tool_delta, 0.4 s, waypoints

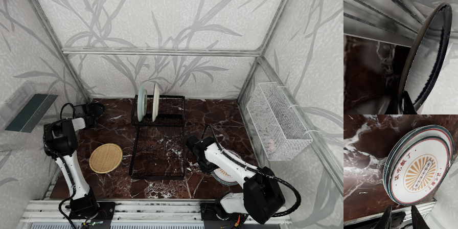R 221 784 308, 46 88 10, 83 -46 31, 27. L -530 863 660, -23 72 65, -25 -69 68, 8. Camera 883, 1 77 64, 100 -1 0

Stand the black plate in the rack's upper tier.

R502457388501545459501 L489511407499498503492
